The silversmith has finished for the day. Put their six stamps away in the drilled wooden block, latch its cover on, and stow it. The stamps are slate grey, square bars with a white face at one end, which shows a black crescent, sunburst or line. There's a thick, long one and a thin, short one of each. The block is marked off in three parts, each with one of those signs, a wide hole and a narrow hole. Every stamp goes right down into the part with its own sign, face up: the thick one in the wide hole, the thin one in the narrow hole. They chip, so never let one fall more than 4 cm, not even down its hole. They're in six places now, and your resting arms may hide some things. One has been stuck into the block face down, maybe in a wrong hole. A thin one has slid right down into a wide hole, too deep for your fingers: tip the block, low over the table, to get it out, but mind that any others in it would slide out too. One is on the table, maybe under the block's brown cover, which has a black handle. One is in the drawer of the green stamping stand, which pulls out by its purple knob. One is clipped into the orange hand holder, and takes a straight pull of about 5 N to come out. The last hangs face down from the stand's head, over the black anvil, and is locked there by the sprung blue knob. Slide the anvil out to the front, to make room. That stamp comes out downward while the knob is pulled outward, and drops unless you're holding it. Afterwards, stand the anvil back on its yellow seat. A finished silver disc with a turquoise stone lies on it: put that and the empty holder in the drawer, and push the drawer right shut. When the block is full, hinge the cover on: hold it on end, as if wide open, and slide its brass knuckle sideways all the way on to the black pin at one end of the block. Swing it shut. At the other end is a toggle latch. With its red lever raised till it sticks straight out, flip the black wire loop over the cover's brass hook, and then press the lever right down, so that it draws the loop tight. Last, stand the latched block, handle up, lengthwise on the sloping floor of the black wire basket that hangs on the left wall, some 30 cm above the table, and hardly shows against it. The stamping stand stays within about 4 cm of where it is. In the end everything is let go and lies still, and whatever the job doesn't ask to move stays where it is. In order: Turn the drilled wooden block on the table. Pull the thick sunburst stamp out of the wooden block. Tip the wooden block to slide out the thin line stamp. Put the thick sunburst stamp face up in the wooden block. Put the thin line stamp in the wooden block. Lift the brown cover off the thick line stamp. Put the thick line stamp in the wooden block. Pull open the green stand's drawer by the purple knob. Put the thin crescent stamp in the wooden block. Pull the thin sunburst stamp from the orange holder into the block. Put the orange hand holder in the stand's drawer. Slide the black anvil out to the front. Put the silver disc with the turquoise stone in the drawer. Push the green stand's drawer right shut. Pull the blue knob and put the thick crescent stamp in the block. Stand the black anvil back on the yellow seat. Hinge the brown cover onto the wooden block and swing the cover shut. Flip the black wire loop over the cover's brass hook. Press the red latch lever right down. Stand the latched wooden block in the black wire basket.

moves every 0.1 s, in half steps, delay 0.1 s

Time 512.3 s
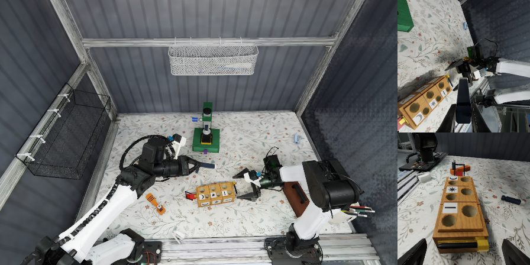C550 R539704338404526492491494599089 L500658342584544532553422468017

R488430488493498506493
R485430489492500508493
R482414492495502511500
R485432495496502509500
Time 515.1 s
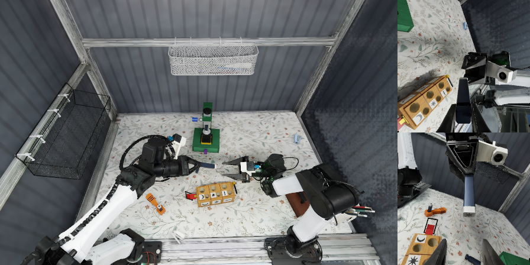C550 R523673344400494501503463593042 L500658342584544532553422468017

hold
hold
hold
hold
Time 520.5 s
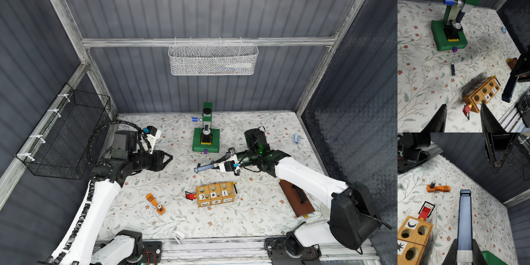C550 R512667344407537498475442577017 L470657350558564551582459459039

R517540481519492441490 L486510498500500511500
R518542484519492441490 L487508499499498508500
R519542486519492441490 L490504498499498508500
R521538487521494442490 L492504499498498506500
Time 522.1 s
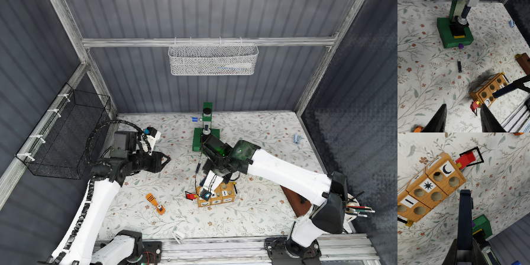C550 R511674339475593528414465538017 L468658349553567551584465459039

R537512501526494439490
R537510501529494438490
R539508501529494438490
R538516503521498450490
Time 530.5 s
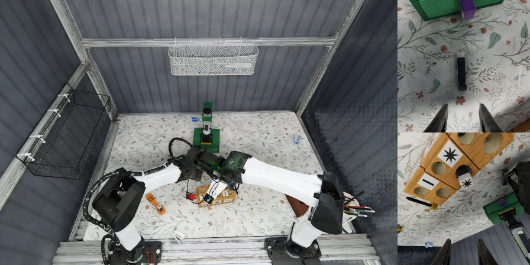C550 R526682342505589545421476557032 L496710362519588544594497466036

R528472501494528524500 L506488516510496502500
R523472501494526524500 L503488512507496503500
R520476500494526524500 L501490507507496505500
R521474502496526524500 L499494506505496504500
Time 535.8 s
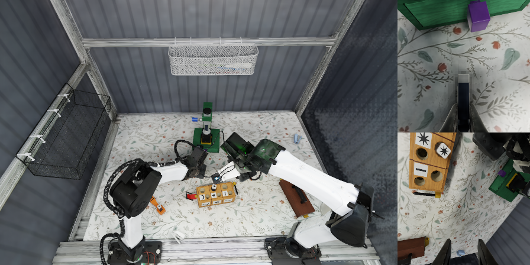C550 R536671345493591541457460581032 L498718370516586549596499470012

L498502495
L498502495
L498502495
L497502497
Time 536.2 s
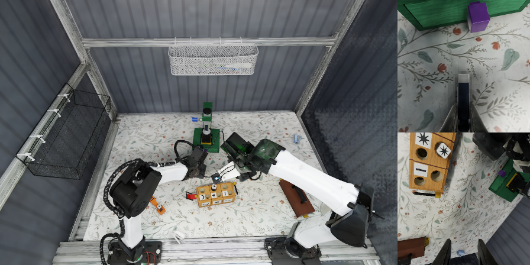C550 R536671345493591541457460581032 L498718371516586549596499470013

L497502497
L497502497
L498502495
L498502495
R491500500500490511500 L497472497
R481500498499480522500 L495442496
R482502497499480522500 L497436497
R474508491498472525500 L505410498502504496490
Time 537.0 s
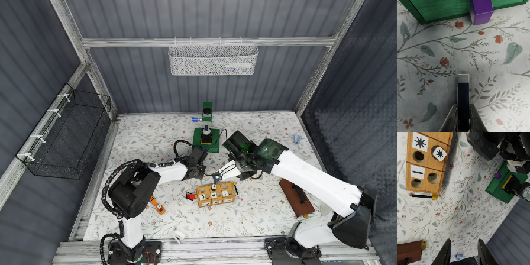C550 R535670346487590542457457579032 L497717368514588546596501470013

R465514489498466530500 L511394496502508490490
R461518490498460534500 L507398473499520482490
R456514490499456539500 L507408453495532476490
R450508489501454542500 L503420438491540474490
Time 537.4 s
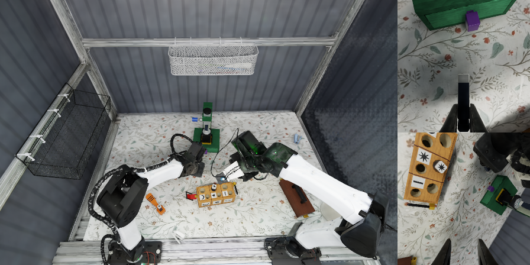C550 R533671345469587538454451574032 L496706365519588544594497467013

R446508490501454542500 L501434426487544475490
R455506487501464533500 L509452445489536480490
R455502487501464533500 L510448441490538478490
R458502486502462536500 L510442437489540476490
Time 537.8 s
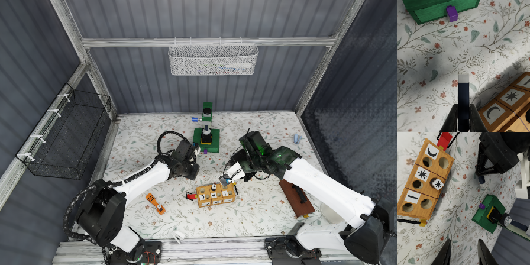C550 R528672345449580531452443567032 L494697356534588535587485453013

R466504488501468529500 L507448449492534479490
R465508485502466531500 L509438445492536477490
R461508483501464533500 L509436439491538476490
R468514484501468529500 L508442447492534479490
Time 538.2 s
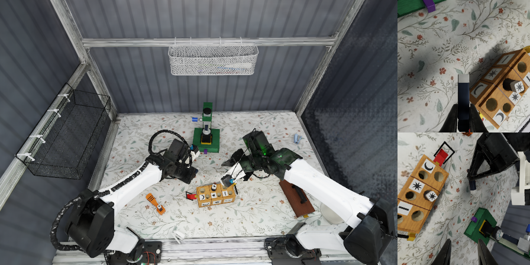C550 R525672345435572525452436560032 L493692347545587523578475442013

R466510483500466530500 L509430445493536475490
R463508484500464535500 L508422440495538472490
R470512485498468530500 L512424453496534474490
R470516483497468527500 L512424448497534472490
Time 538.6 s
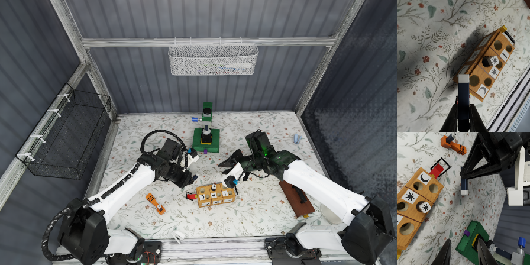C550 R521673344423561516455429553032 L492686339553584509567465434013

R469510482499468528500 L513432449496534474490
R471512481499470528500 L509438449496532474490
R479514482498476521500 L510444463499526478490
R477514482497472527500 L511452479502518479490
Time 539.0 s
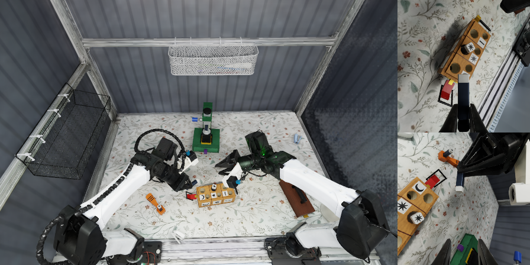C550 R518673343415551507458423548032 L491681331560580498555457429013

R473514482497466532500 L515458491505512483490
R471518481496462535505 L513462499506508485490
R472516479496462533505 L514464504508506486490
R477508477499466532500 L513464506507506488490
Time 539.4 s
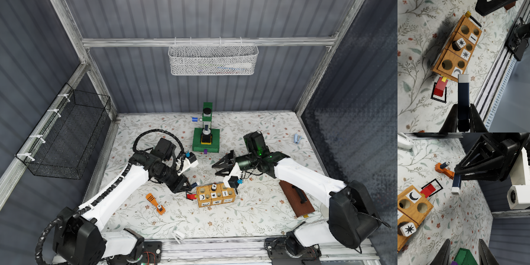C550 R514674343408540496462418544035 L491680329562579493551454427013

R480506476499468532500 L513464506507504488490
R482508477497468532500 L511468505507504490490
R483510479495468531500 L507480503506502492490
R489510480495476522500 L504492502
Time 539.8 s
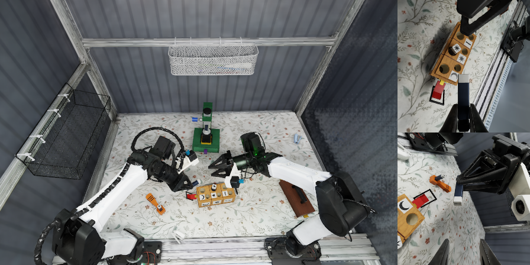C550 R510674342405526484469413538036 L492676329565576494548454425013

R495508481495484515500
R502508481494490508500
R503512484492492503500 L501502503
R503516484491494500500
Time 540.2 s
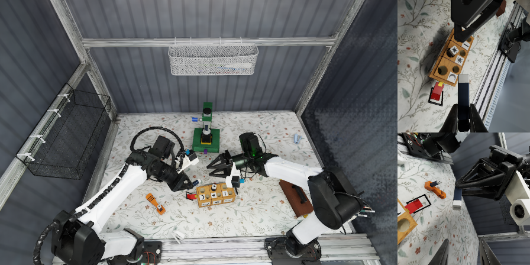C550 R509673342404519478474410534036 L493675329566575495547453425013

R505518485489494500500
R504520486492496499500
R501516492492496499500
R502508496
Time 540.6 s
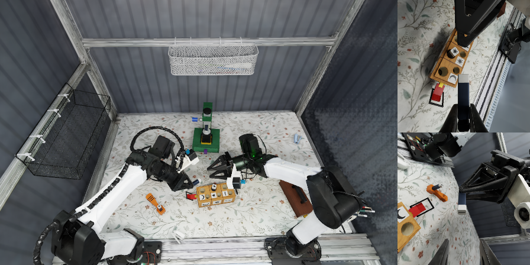C550 R509674341405518476474410536036 L493675330566575495546454424013

hold
hold
hold
hold
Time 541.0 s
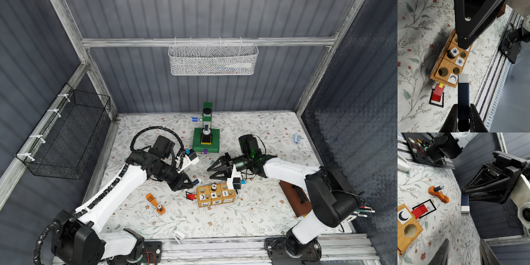C550 R509675340405518474473411537036 L493675330566575495546454424013

hold
hold
hold
hold
hold
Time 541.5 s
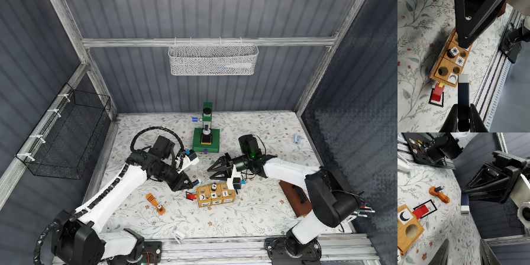C550 R510676340405518474473412538036 L493675329566575495547454425013

R479498489504500500500
R462496477
R454496471505502498500
R454498471
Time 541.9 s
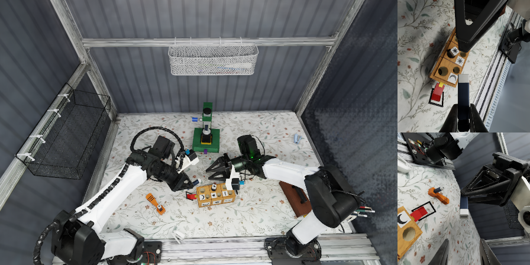C550 R507676338405518473472411537036 L493675329566575495547454425013

R467496486503506497500
R473494493504506500500
R477496492504506500500
R478496490504506500500
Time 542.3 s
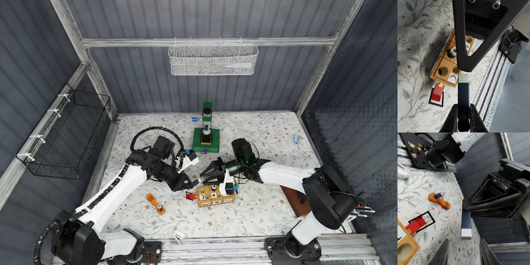C550 R502676334406520472471412537036 L493675329566575495547454425013

R478498490
R480498491
R480498491
R482500492
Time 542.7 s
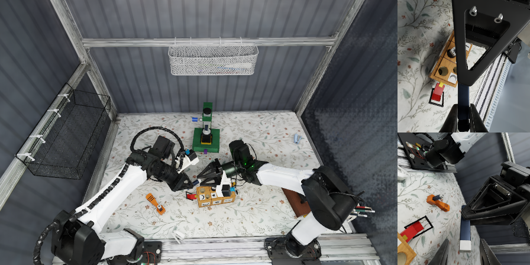C550 R500676333406520473471412537036 L493675329566575495547454425013

R486500496
R492500499
R494500499
R494500499
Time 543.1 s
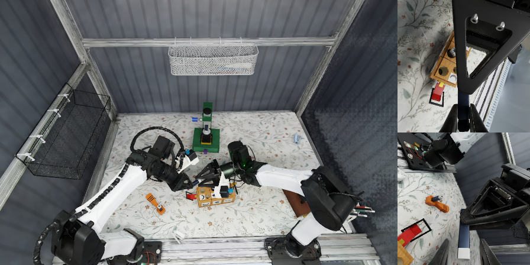C550 R498676332406520473471411536036 L493676329566575495547454425013

R494500498502502501491
R496500498502502501491
R496500498502502501482
R498500499502502501482
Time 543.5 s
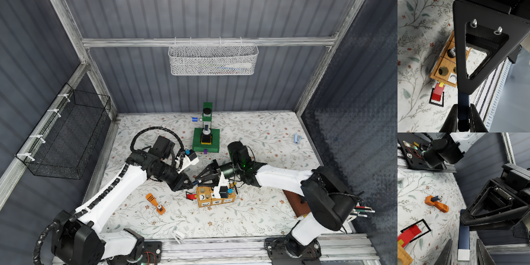C550 R498676332406520474471411536028 L493676329566575495547454425013

R497498501502502501485
R500498500500500500490
R500498500500500500490
R500498500500500500495
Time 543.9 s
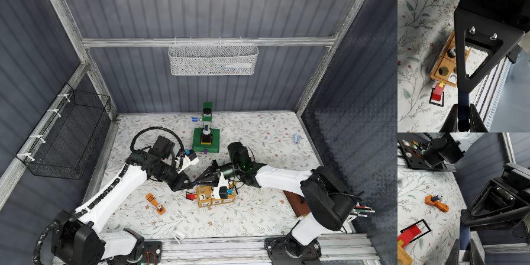C550 R497676332405520475471411536012 L493676329566575495547454425013

R500498500500500500495
R500498500500500500495
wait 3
L500500500500500500524
L500500500500500500524
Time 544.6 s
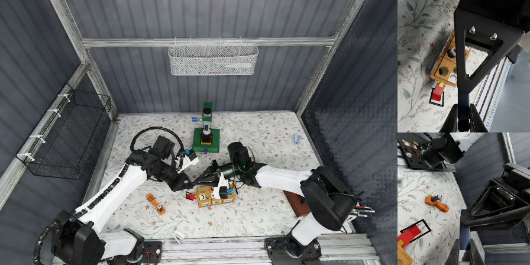C550 R497676332405520475471411536012 L493676329566575495547454425014

L500500500500500500519
hold
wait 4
L475488493
L447476486499498502500
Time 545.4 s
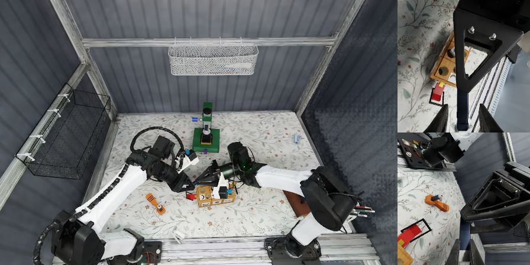C550 R497676332405520475471411537012 L492676329566575495547454425035

L447476486
R520490509505504489490 L445470502509492504500
R542482518506510476490 L445468522517484505500
R541480520508512477490 L454472526517484505500
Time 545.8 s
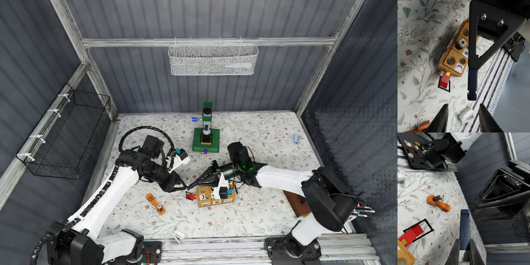C550 R498677332406521475470412537012 L485674329565576499551455427035

R541496516510514467490 L448472540524478510500
R538526503506516455490 L444474550527474514500
R528536501502512460490 L456480542521480511500
R532532503506514457490 L473482532517486507500
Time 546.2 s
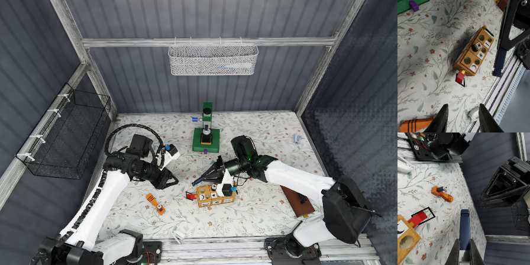C550 R503672334408536482460415534012 L475670334561578515563465430035

R536530503507516453490 L491486520509496504500
R540524502512520448490 L495488515508498501500
R544520504513520445490 L499488513506498501500
R549524504512522442490 L499488513506500501500
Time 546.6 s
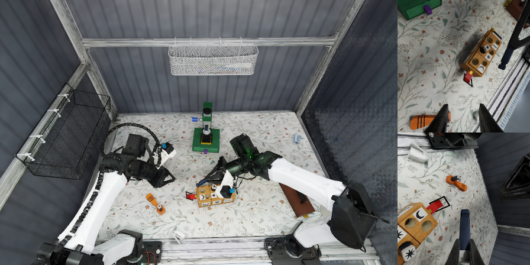C550 R508674333417554491446423535012 L473670336558579519566468432035

R550528504513522440490 L500488511506500501500
R555534504511524439490 L500492509
R557532505511524439490 L500498504
R557532509513524440490
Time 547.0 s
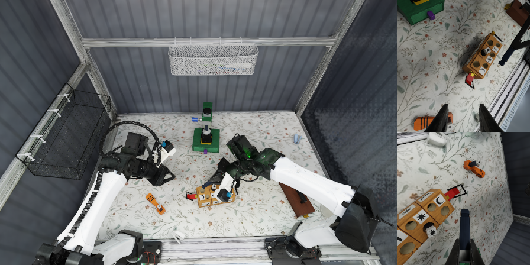C550 R513676333433574501431437536012 L473668337558578522566470431035

R559534510513526440490
R559534510511526439490
R561532511510528437490
R560530513510528437490
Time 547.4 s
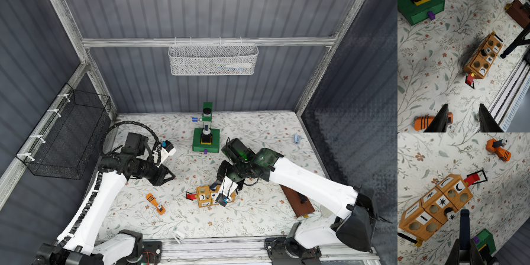C550 R519677332455588512421454539012 L473668337558578522566471431035

R562526512512526438490
R565524511513526436490
R566522509513526436490
R564520508513526436490
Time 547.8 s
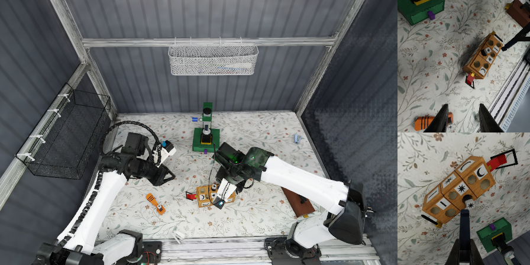C550 R524679332477595520416470545012 L473668337558579522566471431035

R567518507513526436490
R558526508510520448490
R547530507508514462490
R536532507505510474490
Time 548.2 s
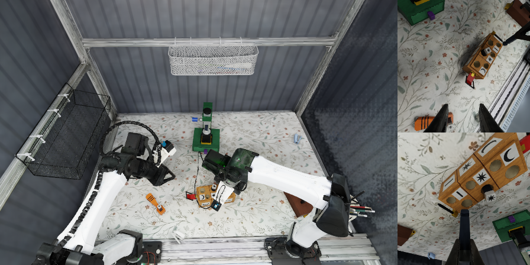C550 R530681333505596527416490553012 L473668337558579522566471431035

R529534504502506479490
R523538501500502480490
R519538502499502482490
R514538502501500483490
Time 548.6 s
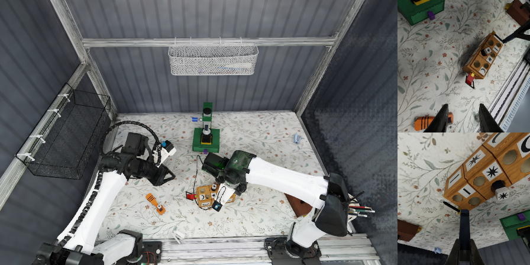C550 R532683333511595528418493556012 L473668337558579522566471431035

R514538504500500485490
R514534504500500485490
R511528505499500487490
R512522503501500487490
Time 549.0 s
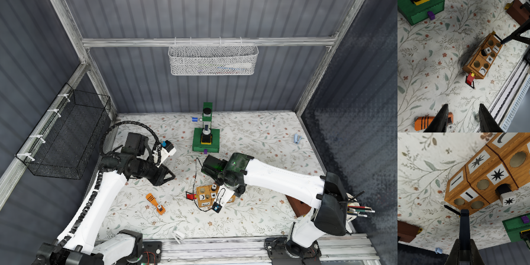C550 R533686333513595528418494557012 L473668337558579522566471431035

R514520504499500487490
R514520502499500487490
R514518502499498487490
R513516501498498488490
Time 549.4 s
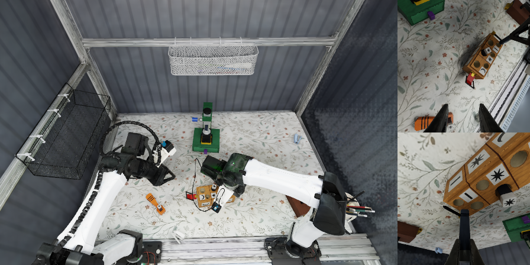C550 R533687333514595529418495557012 L473668337558579522566471431035

R511510500500498491490
R506504501
R505502498
R503500497
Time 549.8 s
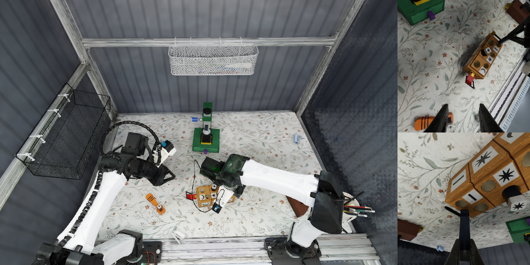C550 R534689333517594529418498557012 L473668337558579522566471431035

R503500497
hold
hold
hold
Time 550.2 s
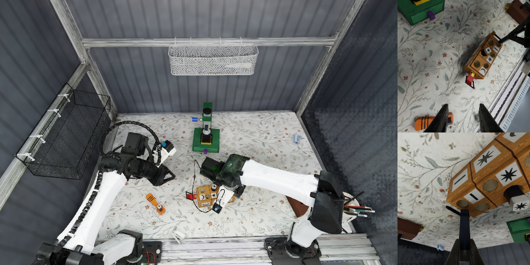C550 R534689333518594529418498557012 L473668337558579522566471431035

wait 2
R499508497498500499490
R498514495497498497490
R498516495495498496490
R497512497
R496504498
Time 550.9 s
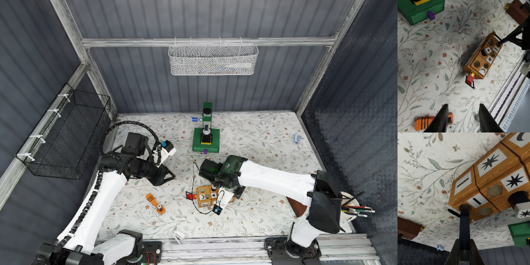C550 R534691333520594527417502556012 L473668337558579522566471431035

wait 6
R496504500
R494506504500500500490
R494510504499500497490
R492514503498500495490
